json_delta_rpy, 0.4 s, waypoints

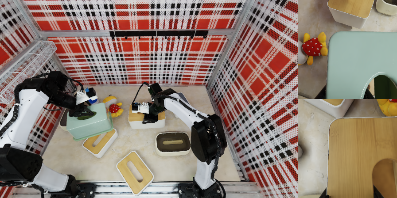R 335 -37 151, -1 54 -84, 100 0 -1, 46. L 316 222 269, 18 -53 -83, -95 -31 0, 37. Camera -53 -65 795, 64 0 -77, -1 -100 -1

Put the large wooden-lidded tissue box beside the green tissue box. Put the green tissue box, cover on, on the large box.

{"right": {"position": {"x": -6.7, "y": 26.4, "z": -35.4}, "rotation": {"roll": 3.9, "pitch": -1.3, "yaw": 4.3}, "grip": 0.00}, "left": {"position": {"x": 1.2, "y": 1.2, "z": -2.0}, "rotation": {"roll": 0.2, "pitch": -0.1, "yaw": 0.3}, "grip": 0.00}}
